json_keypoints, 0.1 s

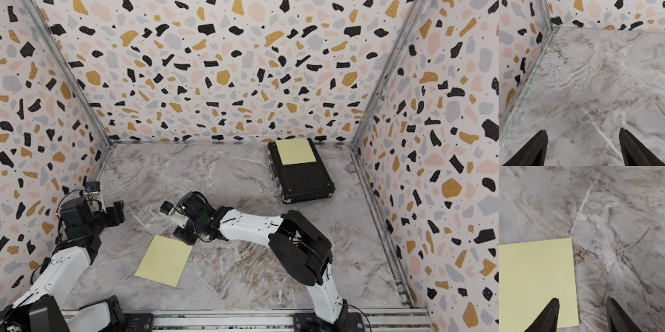R 269 154 86, 25 63 -74, 93 -36 0, 44. L 329 384 135, 85 12 -52, 14 -99 0, 70. Camera -125 -54 887, 64 -2 -77, -1 -100 2
{"right": {"points": [239.8, 77.7, 174.3, 239.4, 165.2, 86.2, 299.2, 141.8, 86.1]}, "left": {"points": [227.3, 369.7, 197.1, 335.5, 339.8, 135.2, 322.7, 429.0, 135.3]}}

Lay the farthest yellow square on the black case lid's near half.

{"right": {"points": [239.0, 85.8, 158.4, 232.7, 174.6, 71.8, 293.8, 156.0, 71.8]}, "left": {"points": [227.2, 369.8, 197.0, 335.4, 339.9, 135.1, 322.6, 429.0, 135.1]}}
